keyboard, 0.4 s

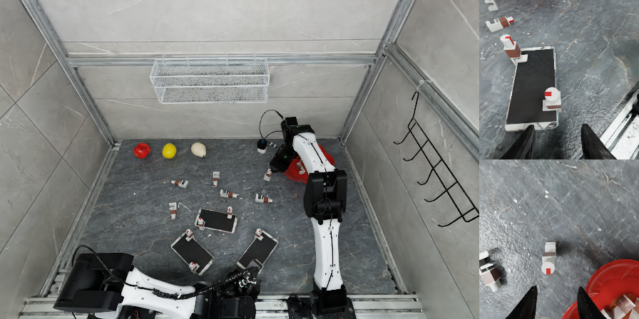R 147 785 622, -26 95 18, 50 -2 87, 40. L 36 816 203, 52 59 62, 75 3 -66, 44. Camera 879, 0 76 65, 100 0 0

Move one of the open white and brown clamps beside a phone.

R> a1 x1
